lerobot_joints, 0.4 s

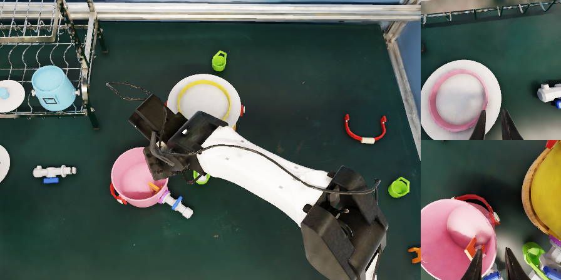R joints 50 117 94 -48 3 26, 313 47 101, 26 23 -94, 40 -91 -11, 27. L joints 36 88 34 -4 31 37, 310 425 47, 67 -14 -73, -18 -98 2, 18. Camera -4 4 866, 43 -6 -90, -3 -100 5
{"right_j1.pos": 50.3, "right_j2.pos": 116.5, "right_j3.pos": 94.4, "right_j4.pos": -47.7, "right_j5.pos": 2.8, "right_j6.pos": 25.9, "right_grip.pos": 29, "left_j1.pos": 35.9, "left_j2.pos": 87.8, "left_j3.pos": 34.2, "left_j4.pos": -3.7, "left_j5.pos": 30.7, "left_j6.pos": 36.6, "left_grip.pos": 19}

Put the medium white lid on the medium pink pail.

{"right_j1.pos": 50.1, "right_j2.pos": 118.8, "right_j3.pos": 92.4, "right_j4.pos": -43.0, "right_j5.pos": 2.8, "right_j6.pos": 26.0, "right_grip.pos": 29, "left_j1.pos": 34.5, "left_j2.pos": 91.9, "left_j3.pos": 34.7, "left_j4.pos": 2.1, "left_j5.pos": 29.3, "left_j6.pos": 34.5, "left_grip.pos": 19}
